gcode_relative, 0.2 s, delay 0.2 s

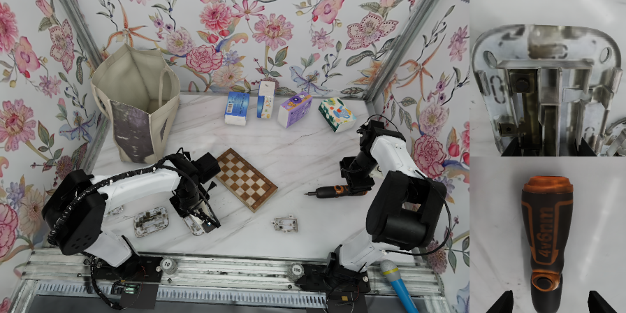R 276 -371 82, 2 0 -100, -99 -15 -1, 62. L 174 131 58, -1 2 -100, -63 77 2, 42. Camera -150 -14 859, 55 2 -83, 4 -100 0

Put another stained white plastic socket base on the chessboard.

T1 G91 G1 X0.0 Y0.0 Z0.0 A0.0 B0.0 C0.0 S62.0
T2 G91 G1 X1.2 Y-0.7 Z0.3 A0.2 B0.3 C0.5 S0.0
